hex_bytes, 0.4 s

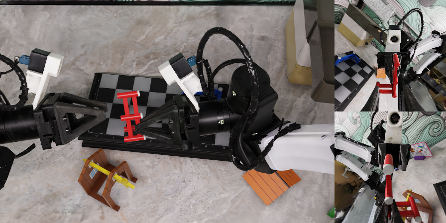R -46 529 274, -99 1 -15, -12 62 78, 5. L -117 508 291, 99 -2 15, 10 -65 -75, 33. Camera 731, -1 87 50, 100 1 0

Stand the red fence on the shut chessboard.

7F88017FD7F77EF7F5FFF7F97F98008047FC7EDA80
